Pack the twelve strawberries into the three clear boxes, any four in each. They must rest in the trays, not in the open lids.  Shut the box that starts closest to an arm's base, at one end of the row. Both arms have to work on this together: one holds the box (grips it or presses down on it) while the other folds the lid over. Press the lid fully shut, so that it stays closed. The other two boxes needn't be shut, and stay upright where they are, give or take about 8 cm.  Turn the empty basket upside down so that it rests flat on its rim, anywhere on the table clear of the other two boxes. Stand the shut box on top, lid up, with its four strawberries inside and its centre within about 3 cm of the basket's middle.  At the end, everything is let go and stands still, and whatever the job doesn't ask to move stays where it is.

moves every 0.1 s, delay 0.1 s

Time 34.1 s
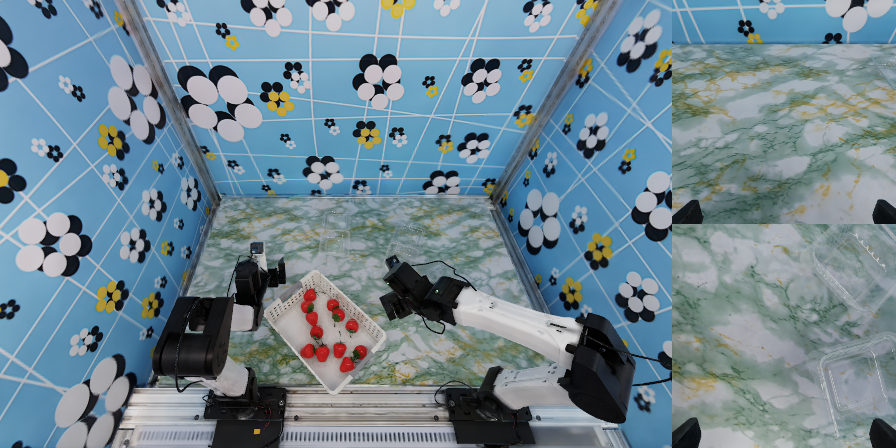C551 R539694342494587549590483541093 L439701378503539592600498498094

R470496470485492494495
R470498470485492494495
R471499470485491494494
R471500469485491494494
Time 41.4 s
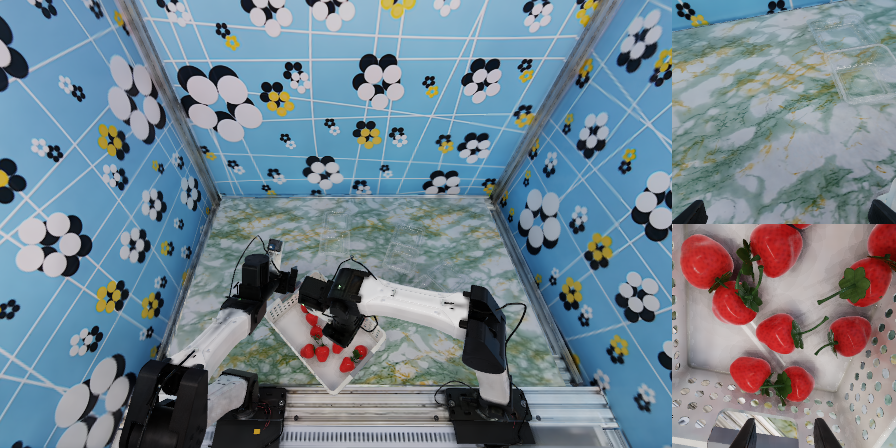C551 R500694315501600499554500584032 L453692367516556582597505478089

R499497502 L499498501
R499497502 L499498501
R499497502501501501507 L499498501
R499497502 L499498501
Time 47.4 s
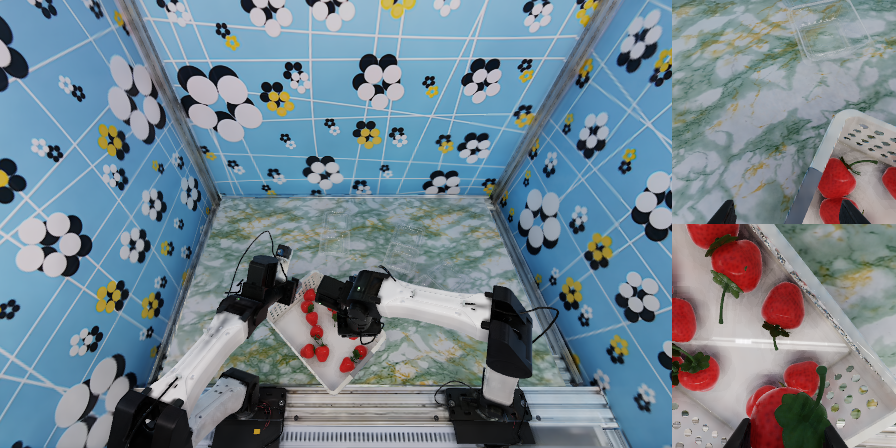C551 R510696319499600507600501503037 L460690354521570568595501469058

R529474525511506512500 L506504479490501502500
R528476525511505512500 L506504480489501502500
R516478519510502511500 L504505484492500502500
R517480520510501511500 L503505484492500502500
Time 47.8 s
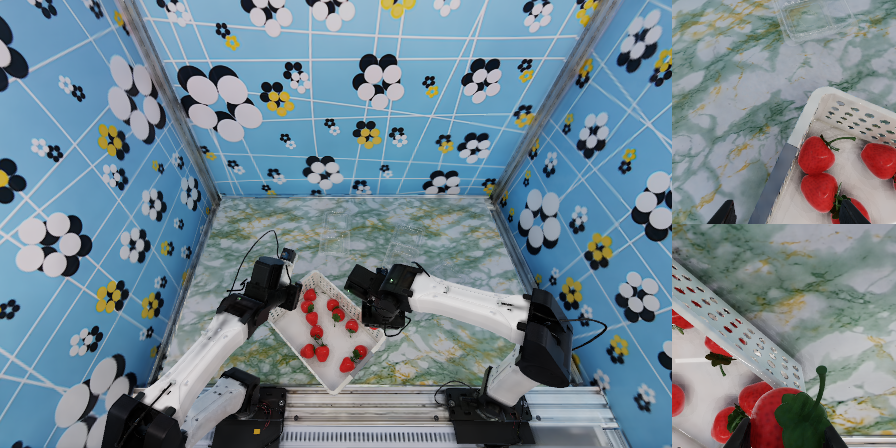C551 R524695325497599512600504493037 L463690349522575562594499466058

R519481522510501511500 L504506482491501502500
R528482524511503511500 L505504481490502502500
R517479520510501510500 L504502485493501502500
R515482519511500510500 L504504484492501502500
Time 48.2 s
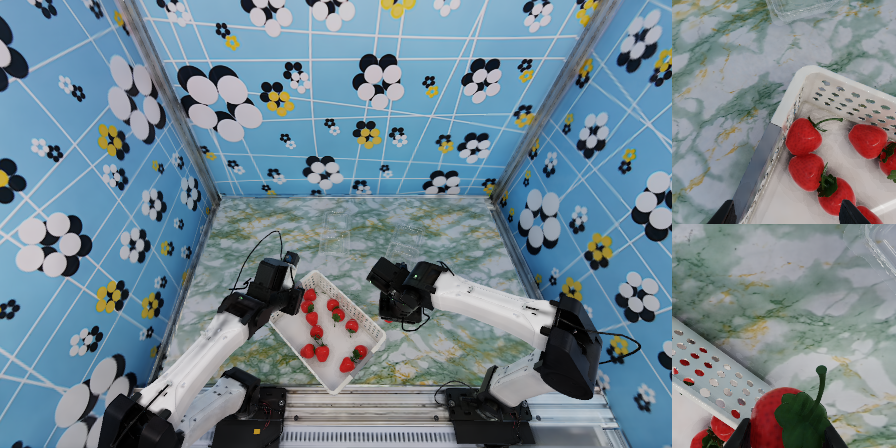C551 R534696330494599516599508486037 L465691345523579556594498465058

R518486522511501510500 L504506482491501502500
R527491523511502510500 L505506481490501503500
R517486521511501509500 L503505485492501502500
R512486521512499510500 L503507485492501503500
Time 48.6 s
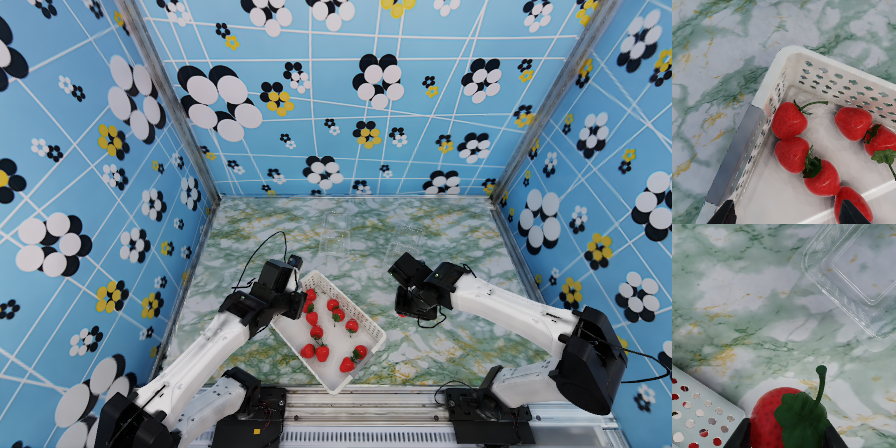C551 R545698334493598521597511480037 L467691341524583551593496463058

R513489523512499510500 L503510483491501503500
R521492524512501510500 L505510482490502503500
R514488522512500510500 L503509485492501503500
R507485521512498510500 L502508487492501502500
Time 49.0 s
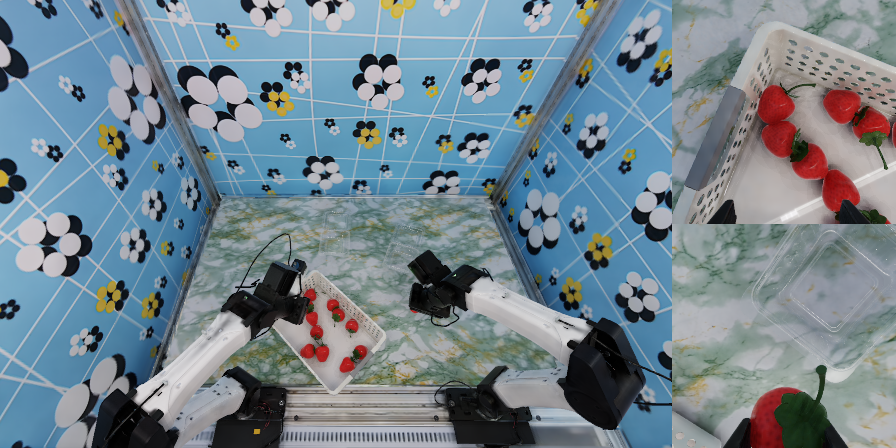C551 R555701338493597525596514474037 L469693337524586545592495461058

R504484521512497510500 L502508487493501502500
R504485520512497509500 L502507488493501502500
R503485518511497508500 L503507488494501502500
R499483517511496507500 L502506490494501502500
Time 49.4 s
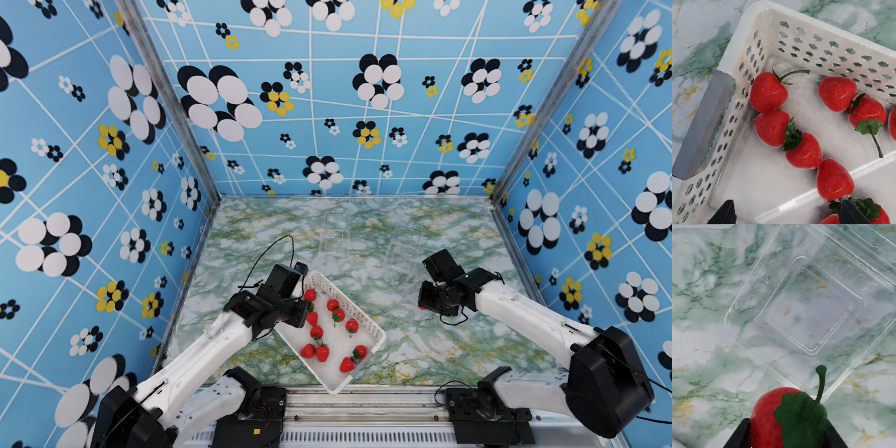C551 R561704341490596528594518472037 L469694335523588542592494461058

R498482516511497507500 L502506491494500502500
R498481515511497507500 L501506492495500502500
R498481515511497507500 L501505492495501502500
R498481515511497507500 L501505492495501502500
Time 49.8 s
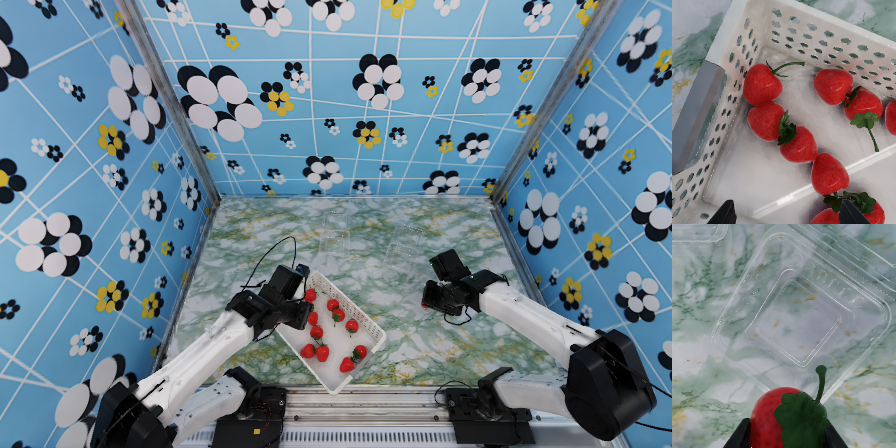C551 R564705343489595530594520471037 L470695333523589539592494460058

R497482515510497506500 L501505492495501502500
R495481514510497506500 L501505493495501502500
R493480513510496505500 L500504493496501502500
R492480512509496505500 L500503494496500501500
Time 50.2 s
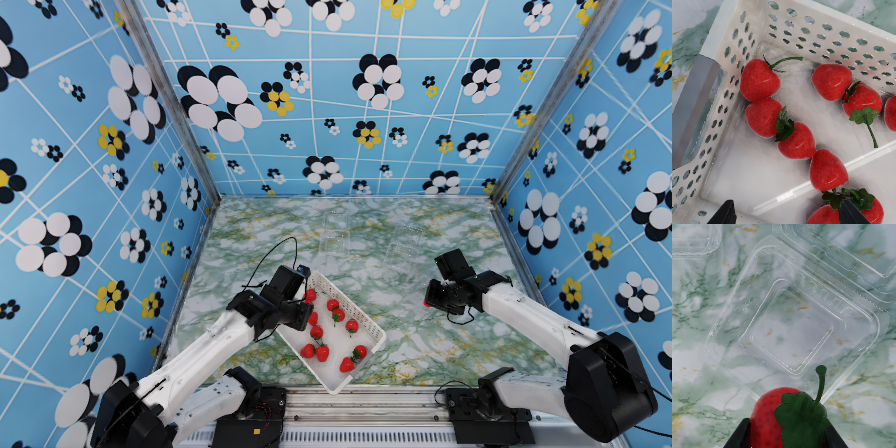C551 R565705344488594531593521471037 L470695333523590538591494460058

R492480511509496505500 L500503494497500501500
R492480511509497505500 L500503495497501501500
R492480511509497505500 L501503495497501501500
R493482510508498504500 L500503496
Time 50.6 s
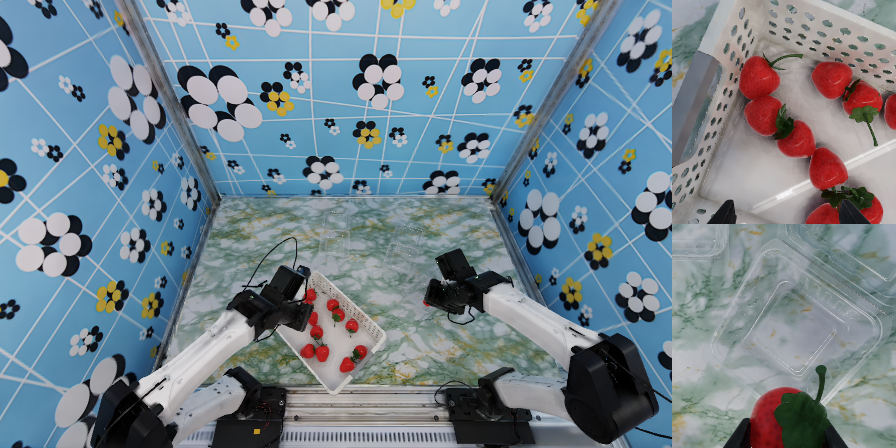C551 R565704344487594533593523472037 L470695332522590537592494460058

R494487508506498503500 L501502497
R496491506503499502500 L500501498
R497494505
R498495504
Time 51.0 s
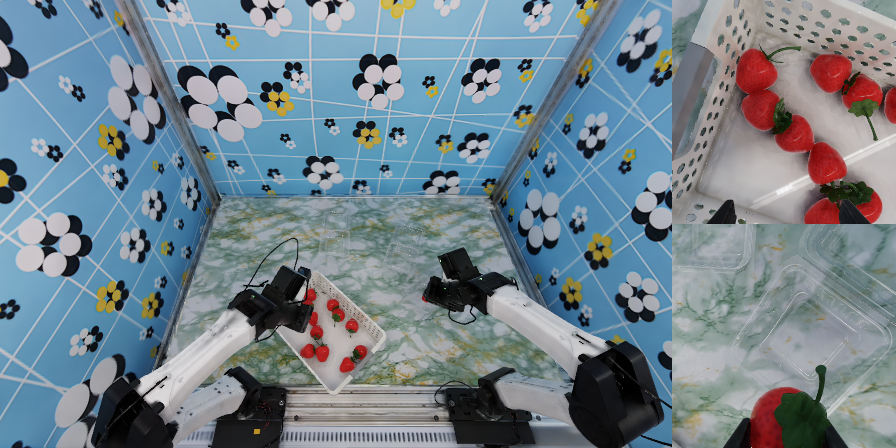C551 R564701346483592537593527475037 L470696331522591535591493460058

R499498502
hold
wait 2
R498508505 L505507500502493501500
R495516510 L510515500503485502500
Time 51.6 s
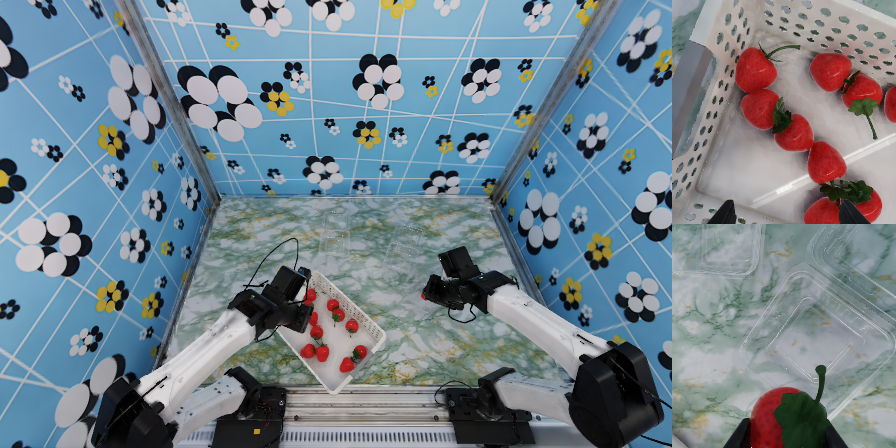C551 R563700347483591538593528476037 L470696331522591535591493460058

R492523515 L512523501504480502500
R491527516500500499500 L507529505505474503500
R491528516 L501532511506475503500
R492528515 L500532517507478502500
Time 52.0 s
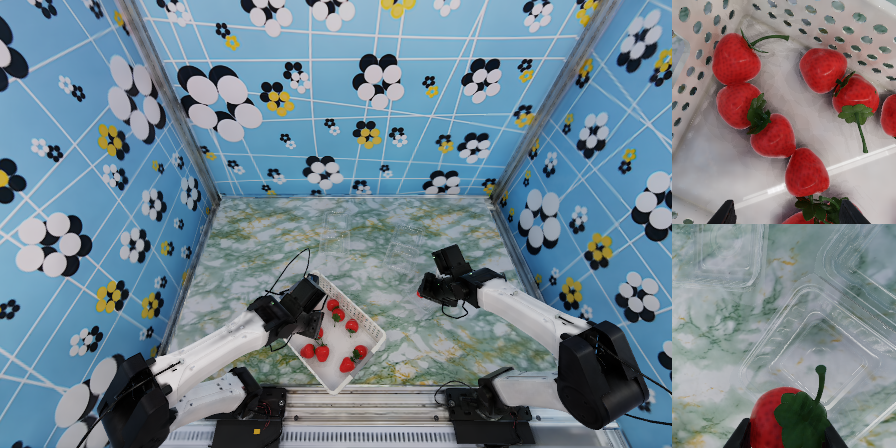C551 R561706352483591537593527476037 L476702329515592537596496471058

R493527511 L498533522506484501500
R494526508500500498500 L499533524506490500500
R496522503 L499527521506494499500
R499519500 L498522519506496499500
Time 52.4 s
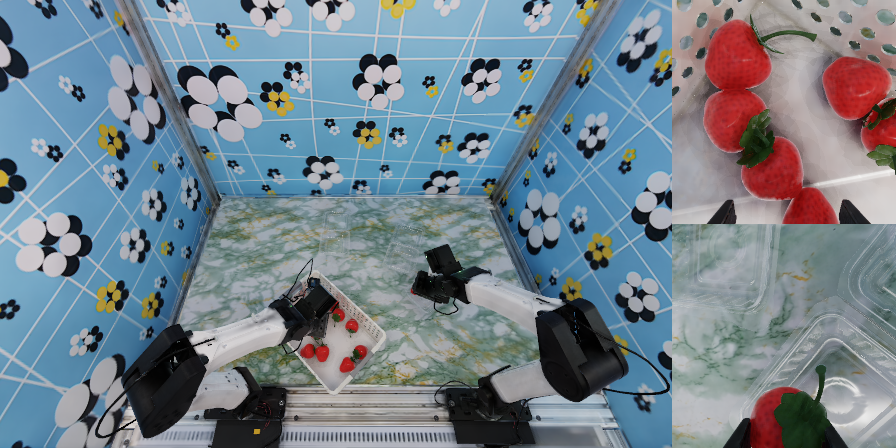C551 R559712356483591538593528477037 L478713333508591540599498484058

R501517497 L497515516505497500500
R502517494 L496512513504498501500
R503516493497501498514 L494509508503499501495
R503514492497501498511 L492506505503499502495
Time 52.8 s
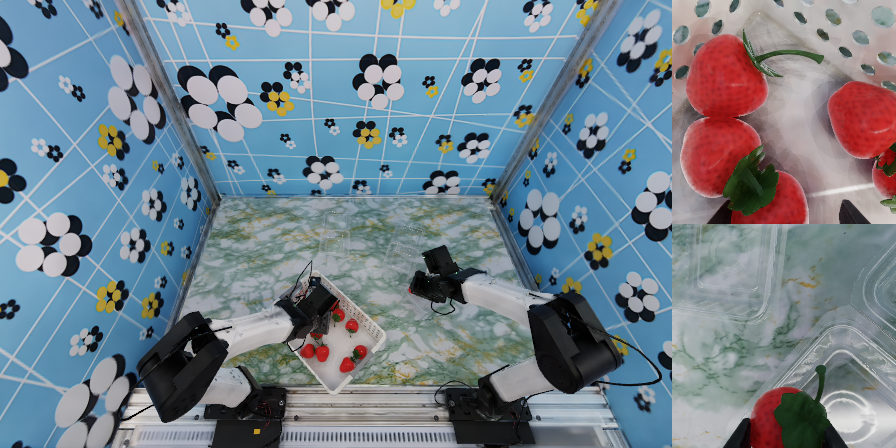C551 R558714358482590540593528477039 L479717337510590542599496486057

R503513492497501498506 L491506502502499503494
R503512492497501498500 L490506500501499503494
R503513491497501498500 L490507500501499503494
R503513491496501498500 L489507499501499504494
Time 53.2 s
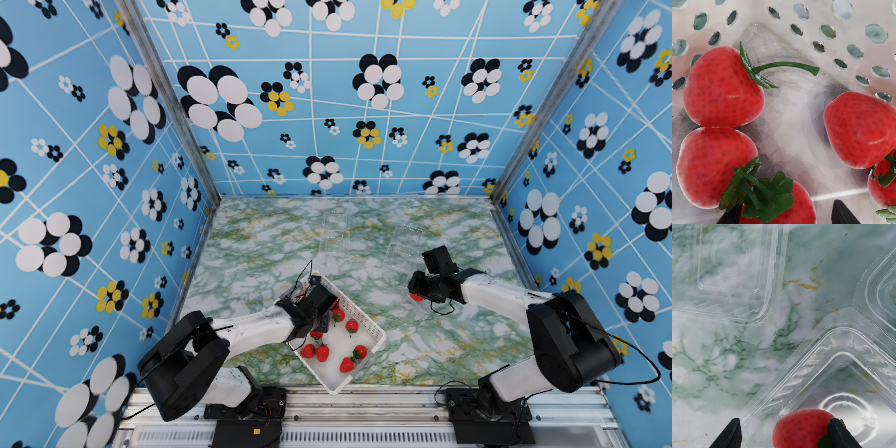C551 R558714358482590540593529477048 L479717338511589544599495486049

R503511492497501498500 L491505500501499503494
R502506495 L494502501501499502494
R501502498 L496501502501500501494
L498501501500500501494
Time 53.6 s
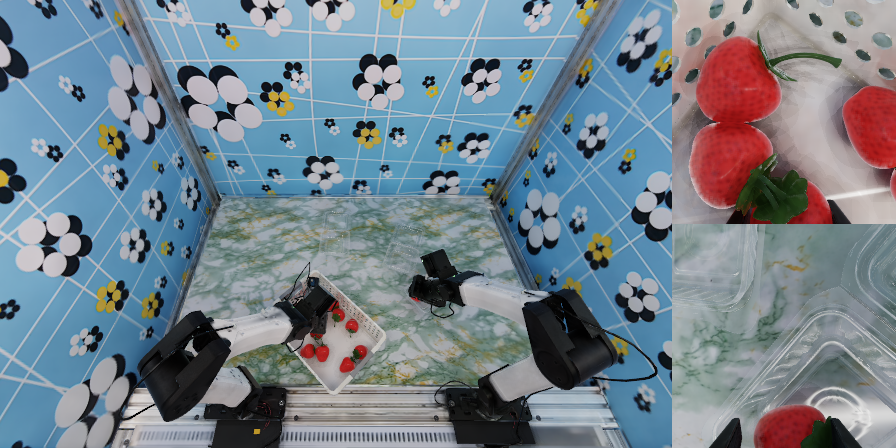C551 R559717356484591538593526476048 L477718337508589544599497487042

L499501500500500501494
L500500499500500500494
L500500499500500500494
L500500499500500500495
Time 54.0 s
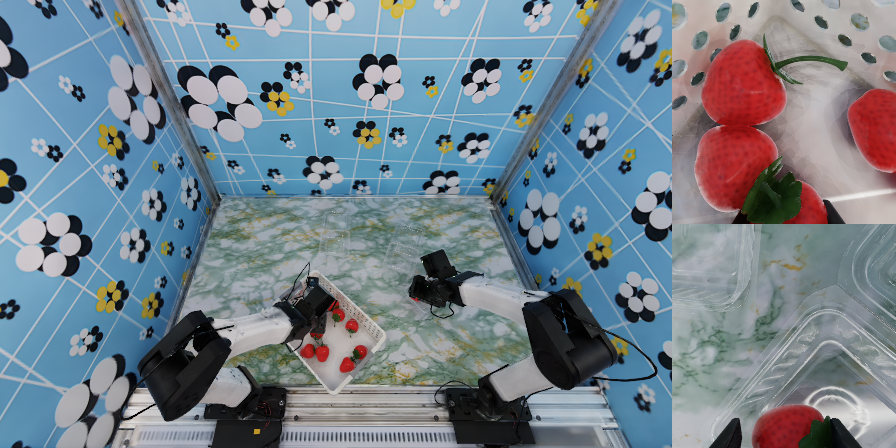C551 R559717356484591538593526476048 L477719338508589545599498487037

L501500499500500500507
R497483499 L499480488499499500500
R494466497500498500500 L497459478
R487460494501496499500 L496447474499496497500
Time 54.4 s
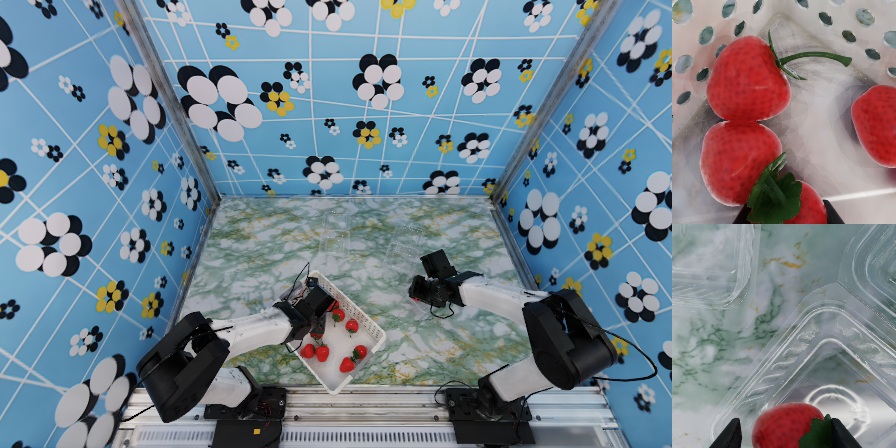C551 R559717355484592537594526476048 L476717336507589544599499487036

R482460492502494499500 L497446476498493496500
R481471486501494498500 L491456474495491498500
R490485486498496498500 L489475477494492501500
R486484486500495498500 L491475483494490499500
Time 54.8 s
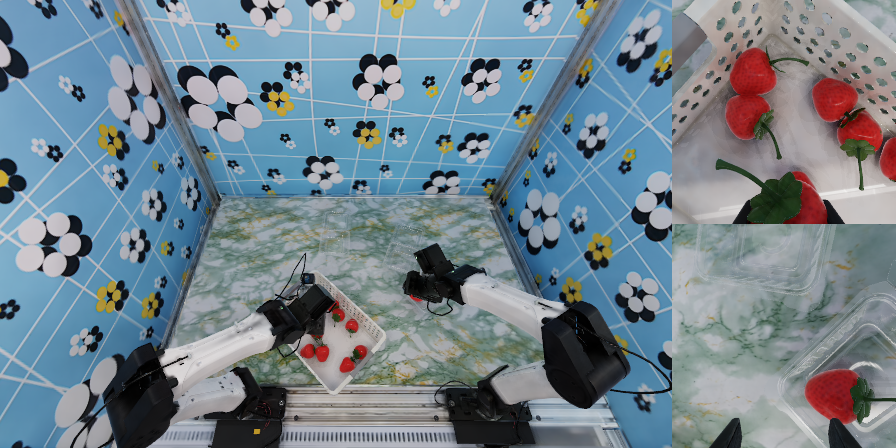C551 R552706353482591538595526484048 L477700330511588546599493490036

R478480485502493498500 L493471489495488496500
R474477486503492498500 L497468493496488494500
R471475486503491499500 L503473509497487493500
R472475486503492498500 L506482522495487492500
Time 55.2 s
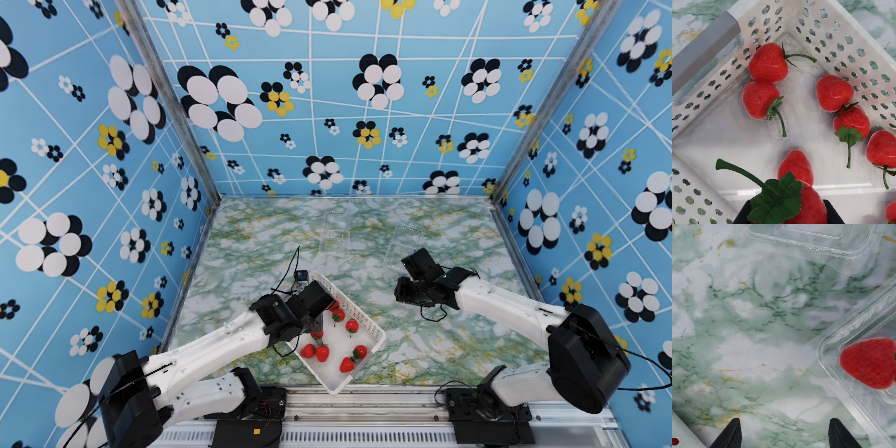C551 R544703348480591536597524493048 L476693328509589544599490501036

R476478486503493498500 L508489526495488493500
R477479486503493498500 L511492531496489491500
R479482487502494498500 L517491535498491490500
R476481486502493498500 L519491542498490489500
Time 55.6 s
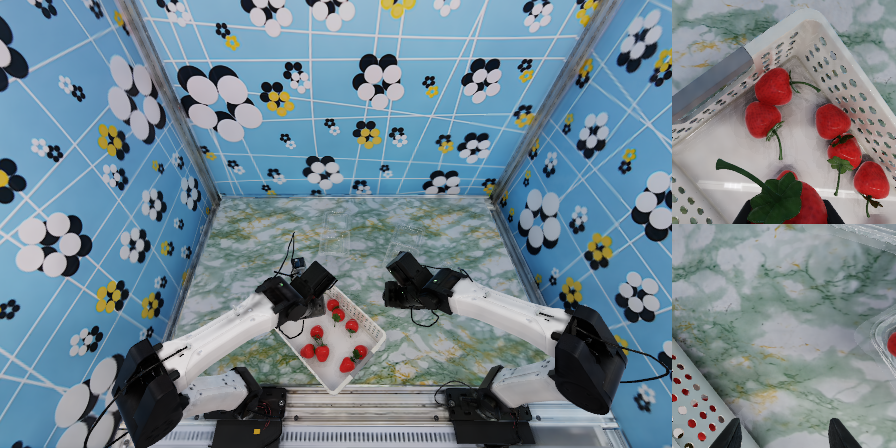C551 R534698343478590537597522504048 L476691337505591541598488514036

R483485491502495498500 L518491532499493490500
R483491491501495497500 L518490533500493489500
R482495489501494496500 L518490535500493489500
R475494486502492496500 L519490544499490489500
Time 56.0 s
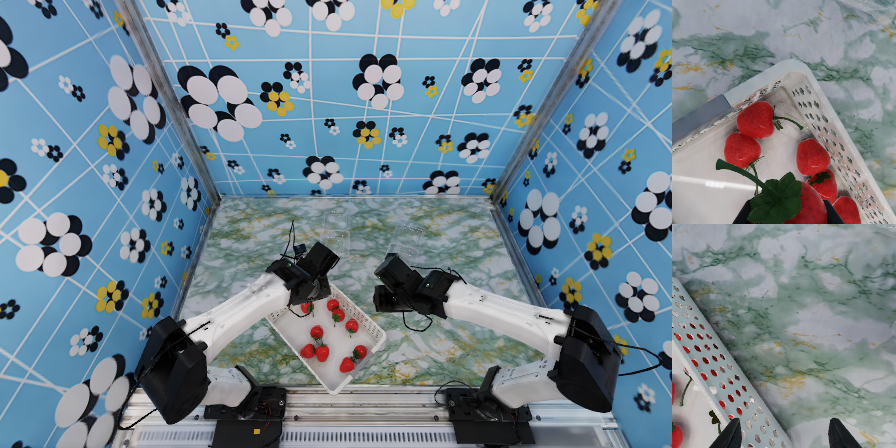C551 R526694339476590537597521513048 L479691347507592539596483524036

R481493490502495498500 L516491533500493490500
R481493491502495498505 L517491532499493490500
R479495491502495498505 L516491534499492490500
R472496487502492497500 L518491544498490489500
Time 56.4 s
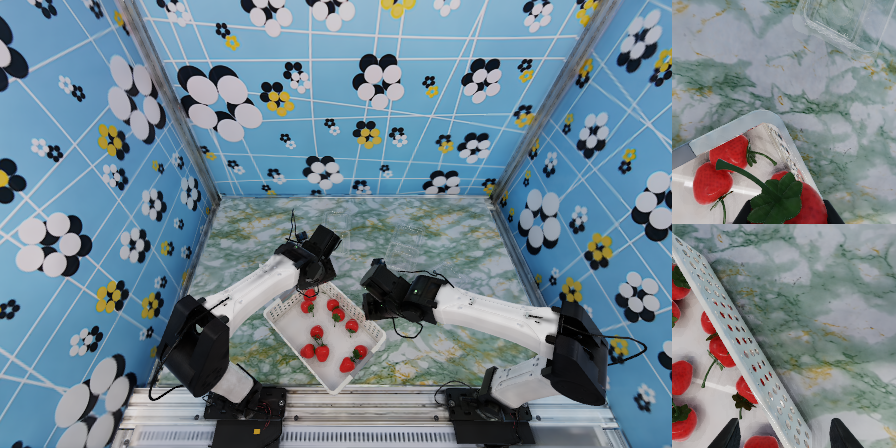C551 R518694334474590536596519521050 L483691359509592539592477532036

R480496491502494498500 L514493532499492491500
R480496491502495498500 L514496531498492491500
R478495491503494498500 L515497533498491491500
R470495487503492498500 L517499542498489490500
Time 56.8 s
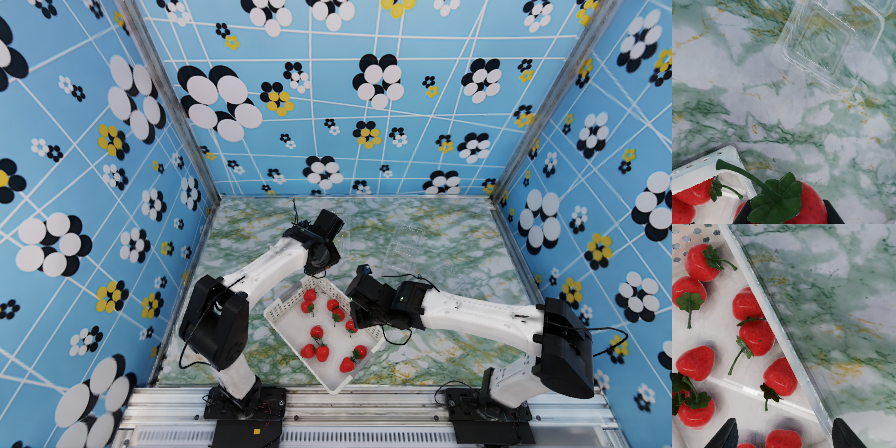C551 R510694330473590535594517530052 L486691370511591539588473540036

R469497485503491497505 L515504542497488490500
R470499486503491497505 L515508541497488489500
R473501488503491497500 L515508538497489489500
R482500492502494497500 L512505528498492491500
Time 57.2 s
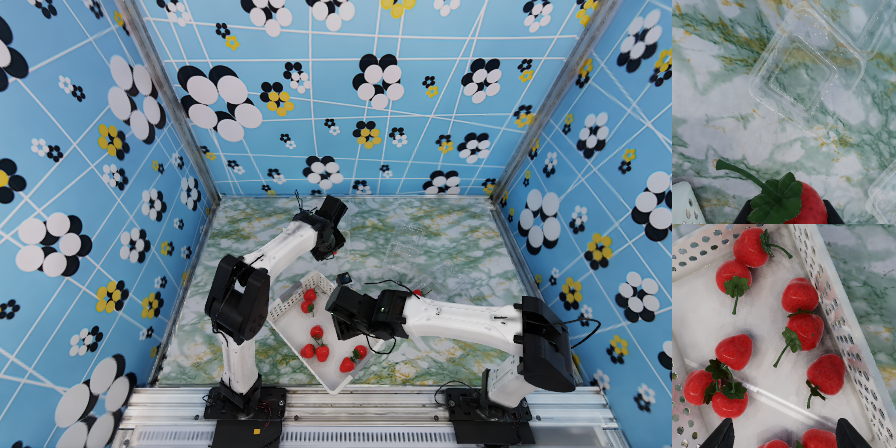C551 R499694324471589534591515539056 L490694384512592538580468550036

R484500495502494498500 L512503524498493492500
R485499496503494498500 L511501522499494492500
R486500495503494498500 L510502522499494492500
R487500496503494498500 L508504518498495493500
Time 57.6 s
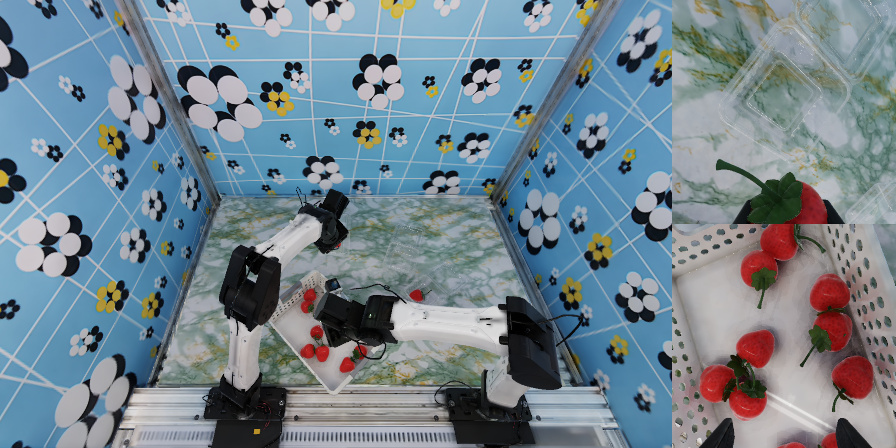C551 R494696321470590533589513544056 L493696391514591538575465556036

R488499498502495499500 L507503515498495494500
R489498500502496499500 L508500514499496495500
R490497500502497499500 L507499511499497495500
R490498499502496499500 L506500510499497495500
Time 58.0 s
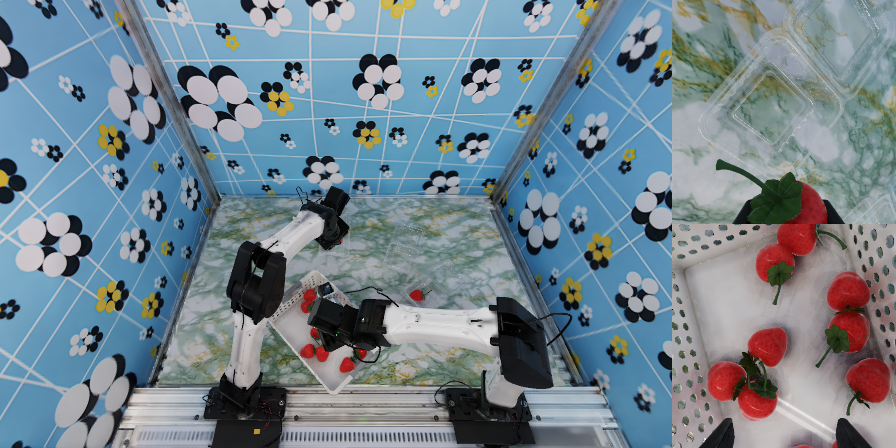C551 R491697320470590532587512547056 L494698395515591538572463559036

R491498498502496499500 L505501509498497495500
R492499499502496499500 L505502510498497496500
R494498500502497499500 L504501508498498496500
R495497501502498500500 L503500504498498497500
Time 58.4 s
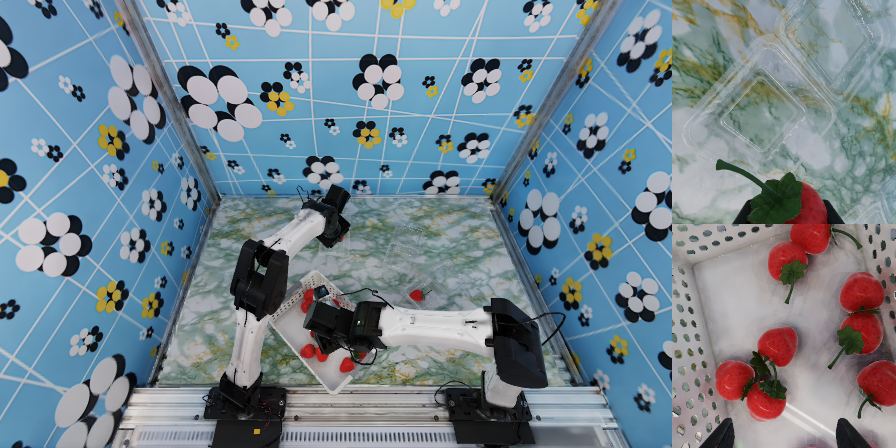C551 R489697318470590532586511550056 L495699398516591539569462561036

R496496502 L502499501498499497500
R496496503 L503498502498499497500
R497496503 L503498502498499497500
R497496503 L503498502499499497500
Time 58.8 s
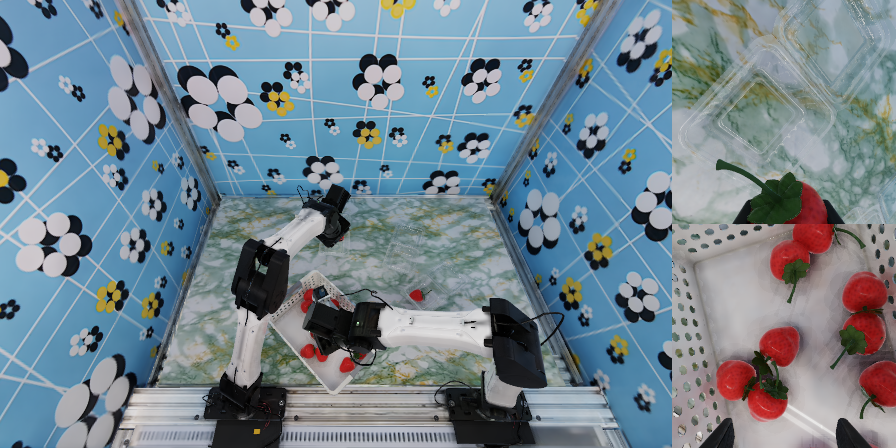C551 R489697318470590532586511550056 L495699399516591539569462562036

R497496502
R498497502
hold
hold
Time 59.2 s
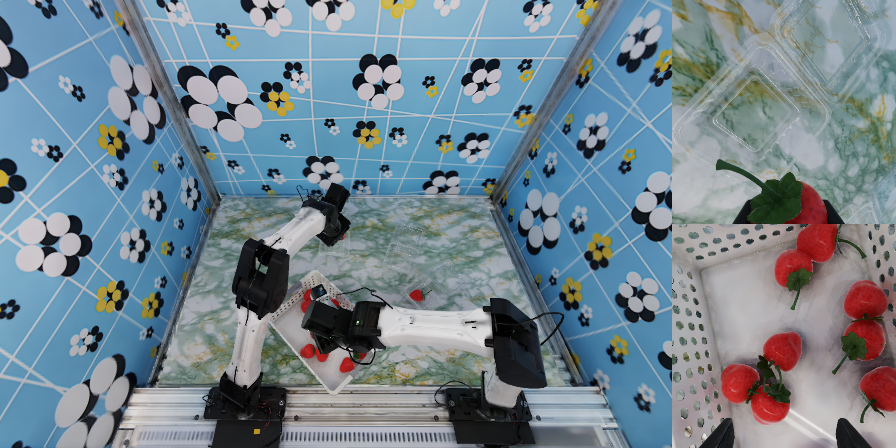C551 R488696319469589533585511551056 L496699399517591538567461563036

hold
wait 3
R495514500504506499500 L501510508
R489527500509511499500 L503520516
R485537504510513500500 L505529522499500500500
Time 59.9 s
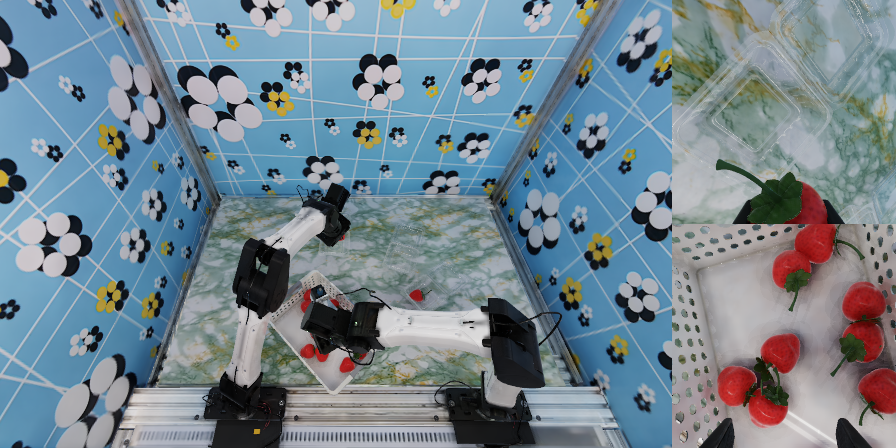C551 R487698319471589535586508550056 L496700400517591537567461563036

R485539509509513502500 L506531525
R487533519507511504500 L507527524
R488531522505508504500 L507523523
R491526520503506504500 L507517518503501499500
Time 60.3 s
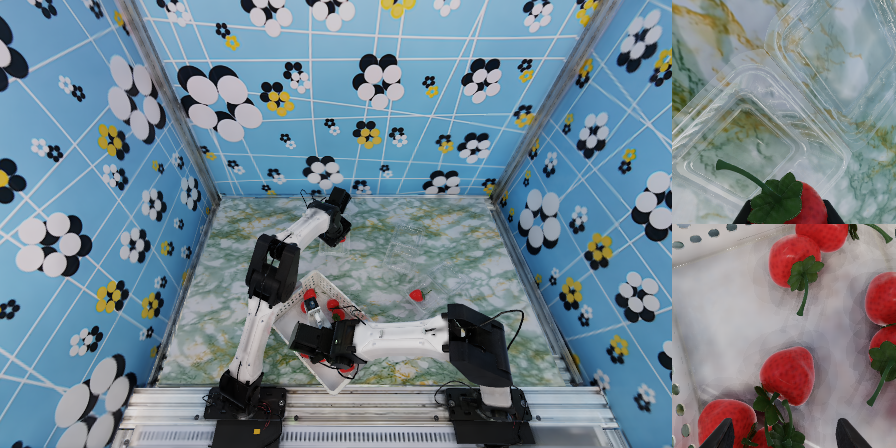C551 R482711320476586544590502544056 L497712407516592535567464565036

R494523518501504503500 L506514514503502499500
R497516515501503503500 L504510509502502499500
R498514511 L503507507503502499500
R500510506500501500495 L502502506503502499514
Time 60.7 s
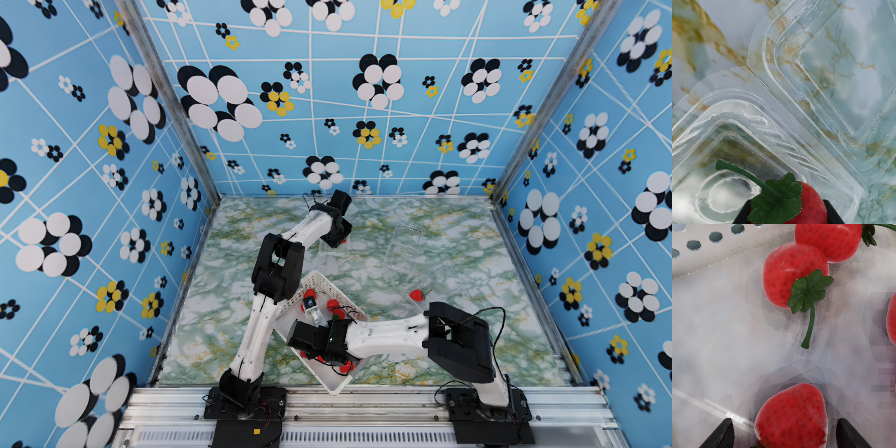C551 R480717324475585547591504541056 L498717409517592535567464565036

R502508504499501500495 L502500504503502500511
R504506502499501499494 L501501502501502500506
R505506502499501499494 L501502501
R505506502499501499494 L501502500
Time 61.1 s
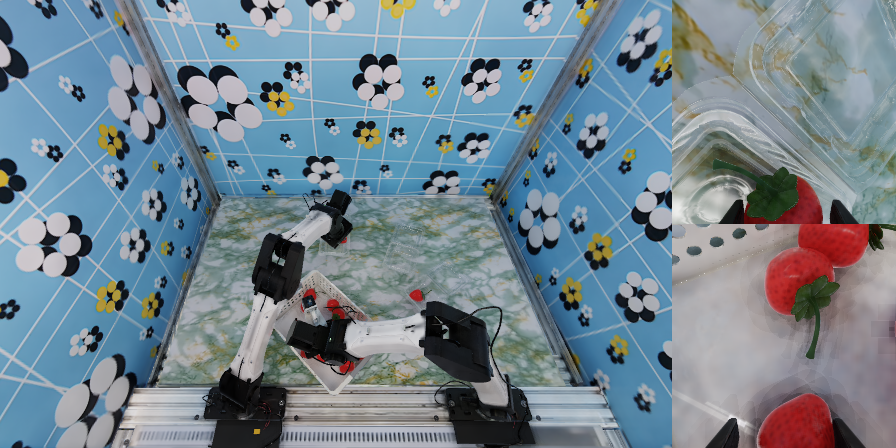C551 R479718325474584547591505541050 L498717411518592536566462564048

R505506502499501499494 L501502500
R504505502499501499494
R504505500499500499494
R503504499499500499494
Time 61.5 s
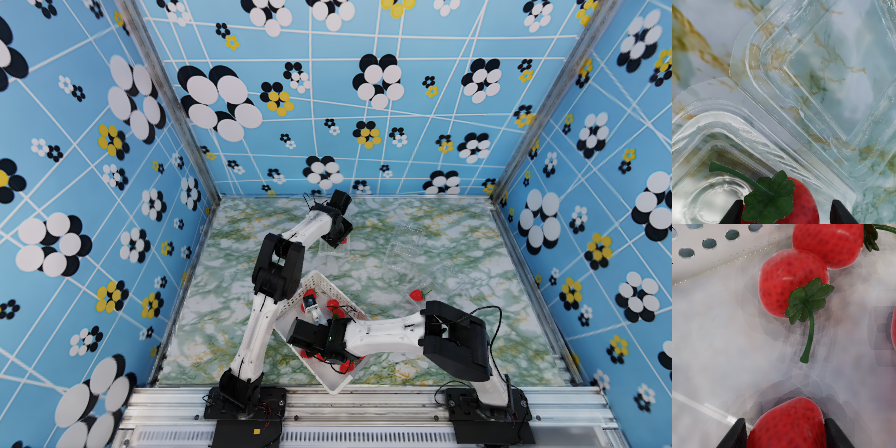C551 R479719326475584547591505540041 L498717411518591536567462564048

R502503498499500499494 L500502500
R502502498499500499494 L500502499
R502502499499500499494 L500502499
R502502498499500499494
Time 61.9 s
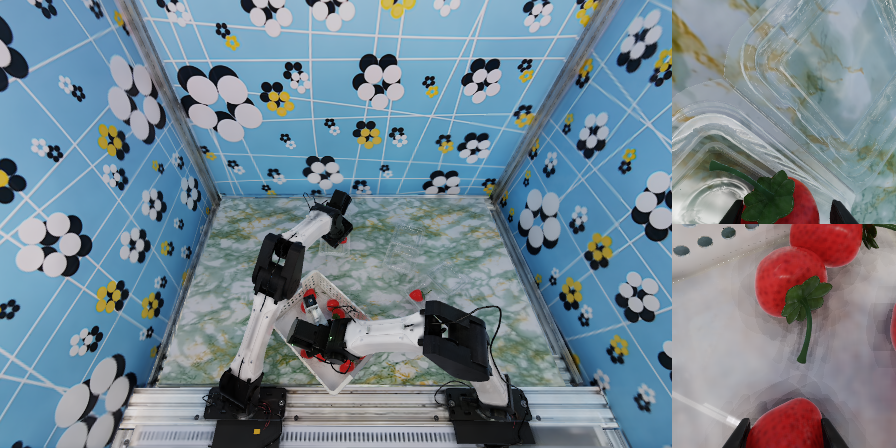C551 R480719326475585547591505540037 L499718411518591537567461563048

R502501499500500499495
R502501499500500499507
R507483488 L499486497
R513464478499501499500 L498470495
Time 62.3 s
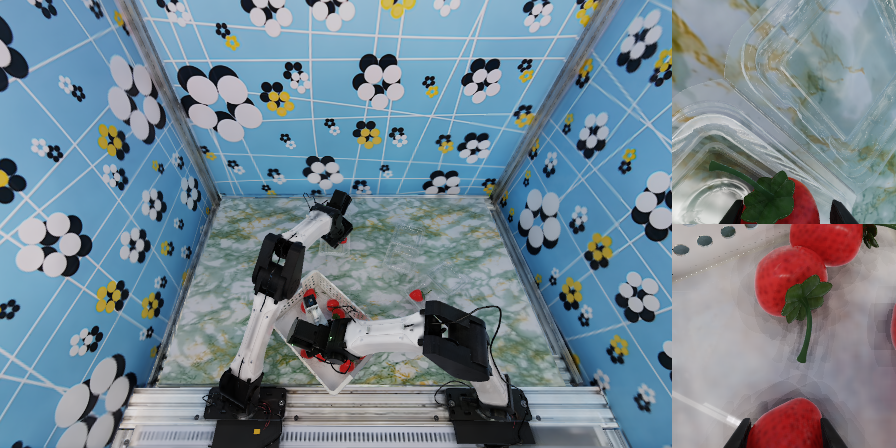C551 R480719326475585547591505540036 L499718411518591537567462563048

R517452474498503499500 L496464489500501502500
R516442472497504501500 L496457485501502502500
R512441476497505503500 L495453482502502503500
R512442480496507503500 L492453474503504504500
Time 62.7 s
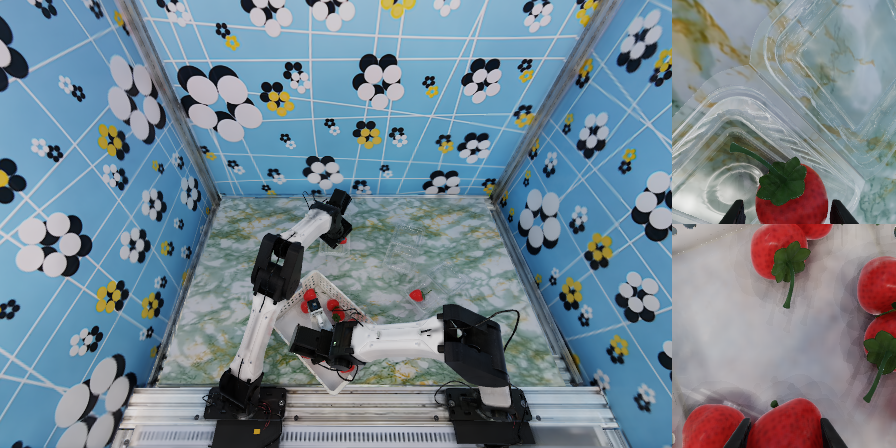C551 R485711319480587544592502539036 L497715408516593533569465564048

R515443480494509502500 L489458468502504505500
R515448481494508502500 L488466468501504506500
R525456490493509502500 L490467467502505506500
R535464499492510501500 L490467463502506507500
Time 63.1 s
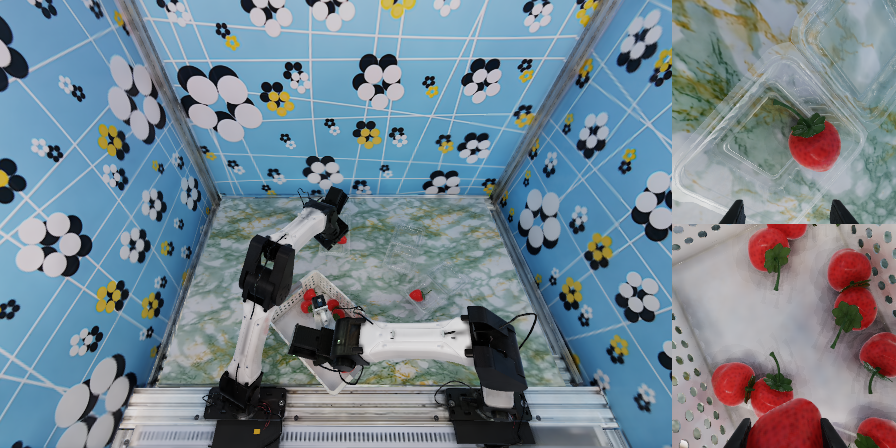C551 R489699314483590541594503533036 L493707400514594532571468562048

R532471503494509502500 L492470468502505506500
R536479510494508501500 L492468472503505506500
R538486514494508501500 L491469473503505506500
R541488517493508501500 L489472467502505507500
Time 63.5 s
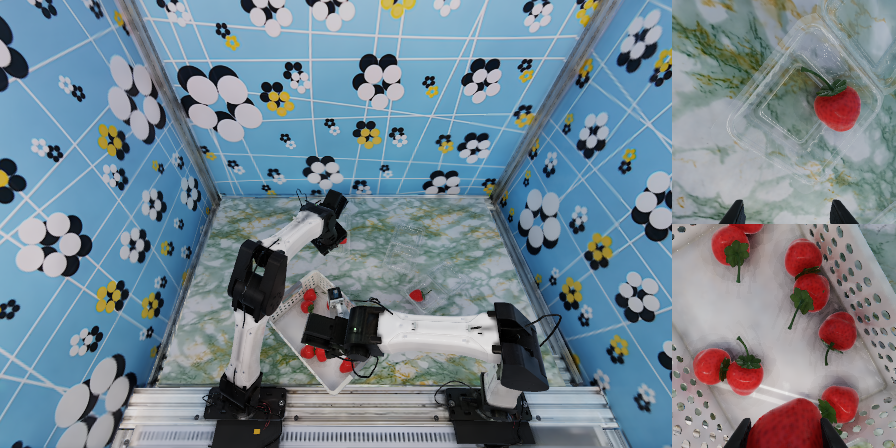C551 R499693315488593535597503525036 L491702391511594531576472559048

R541486518494507502500 L489472465502505507500
R539485517494506503500 L489473465502505506500
R538487516494504502500 L488475465502505506500
R538488517494504502500 L487479465501505507500
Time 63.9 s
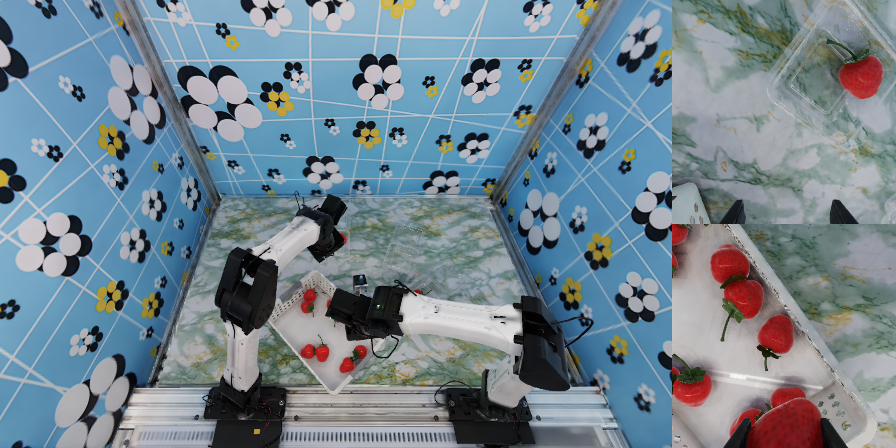C551 R513693322493595529599503513036 L488698382508595530580476555048

R538489517494503501500 L486482464501505507500
R538489516494503501500 L486485464501505507500
R538490516494503501500 L486487463501505507506
R538492515494502501500 L486487464502505507506
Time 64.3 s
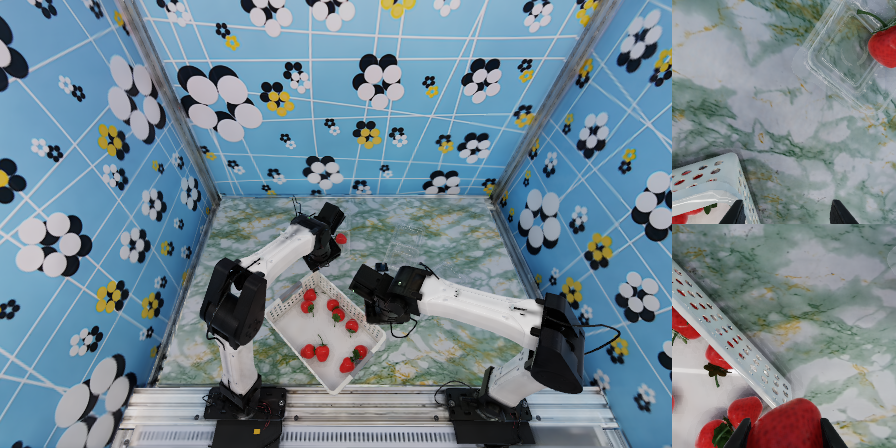C551 R526692329496597522600503504036 L484696371505596528584481551048

R538494514494502501500 L486487464502505507500
R537497514494502501500 L486487464502505507500
R537499514495502501500 L485488465502505507500
R536501514495502502500 L485489465502505507500
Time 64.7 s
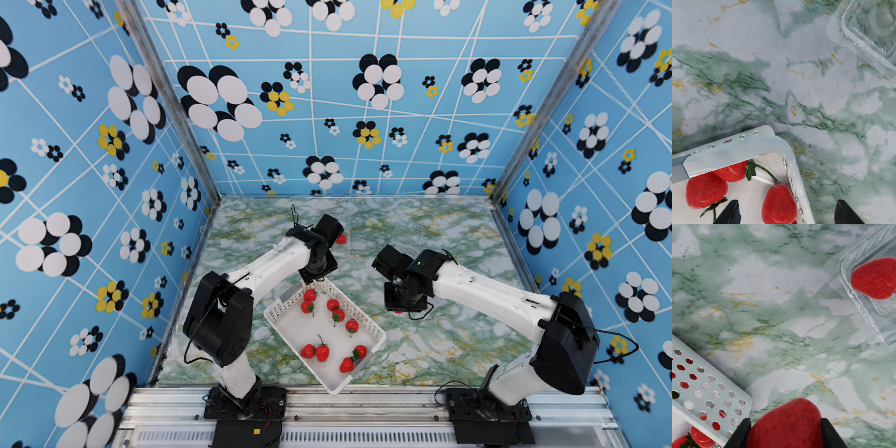C551 R539694335499599514600502496036 L481695361501596527587486547053

R535502515495502502500 L484492465501505507500
R534502516496501502500 L484494465501504507500
R531502515496501501500 L484496467501504507500
R521501509497499501500 L487495475502503506500
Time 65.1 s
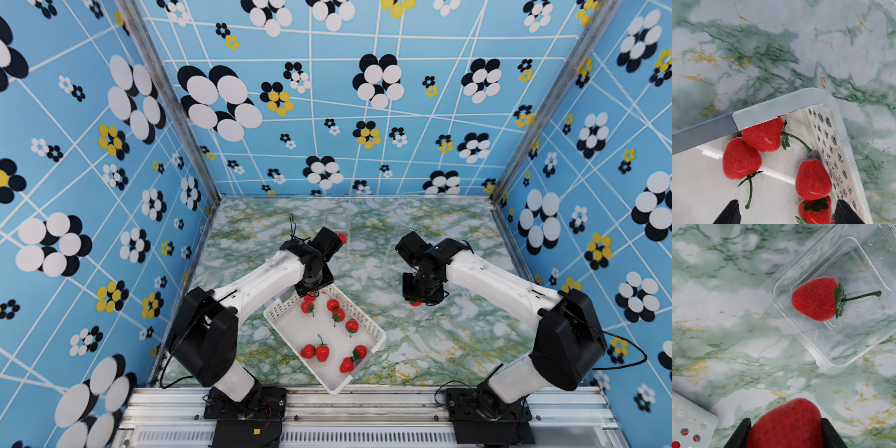C551 R552697341500600508599501488036 L478695350498597526590490542053

R517502507497498500500 L488495479502502505500
R515503506497498500500 L489495482502502505500
R515503506497499500500 L489496482502502504500
R514502506497500500500 L491496484502501504500
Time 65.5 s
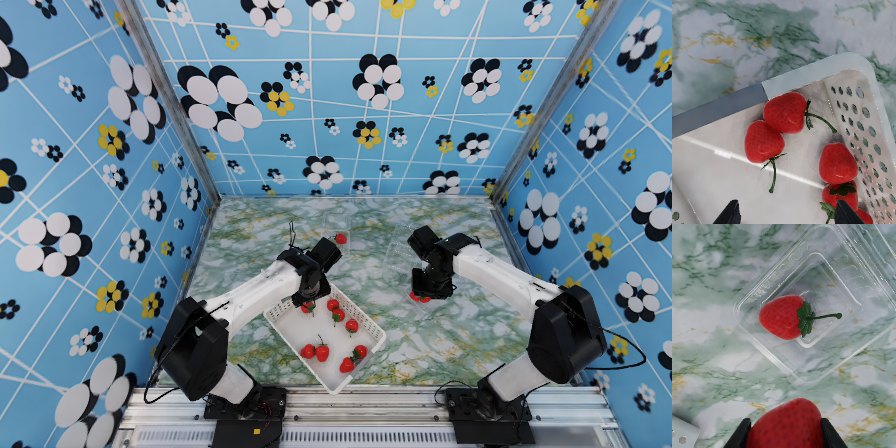C551 R559699345500600504599500486036 L475697345496597526592494539053

R510500505 L491495487502501504500
R508498504499499501500 L492495489502501503500
R507497505 L492495489502500503500
R506497505499499501500 L492494489502500503500
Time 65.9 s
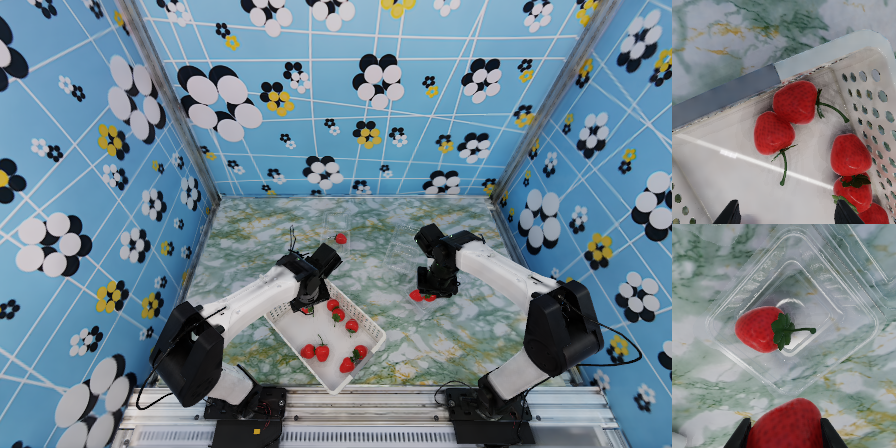C551 R562701346501600501599499484036 L475697342495596526592495538053

R506497505 L492494489502500503500
R505497505499499501500 L492494489502500503500
R503494505 L492494491502500503500
R500493505 L493494493502499502500
